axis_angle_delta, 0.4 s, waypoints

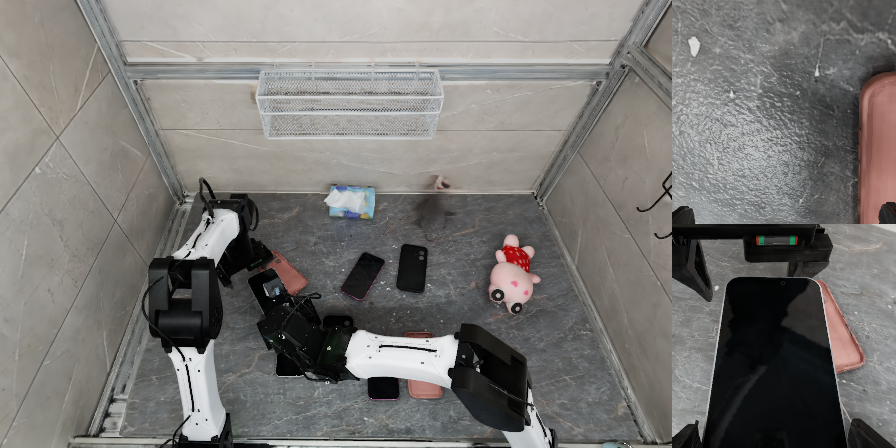R 275 197 127, 73 44 -52, 53 -85 2, 71. L 405 306 65, 0 4 -100, 62 -79 -3, 90. Camera -108 68 899, 63 1 -77, 1 -100 0

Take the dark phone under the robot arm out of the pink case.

right position: 0.9 1.1 -0.6; rotation: 0.05 0.00 1.00 1.3; gripper: 5.7
left position: -3.7 8.6 2.8; rotation: 0.38 -0.73 -0.57 19.5; gripper: 9.1
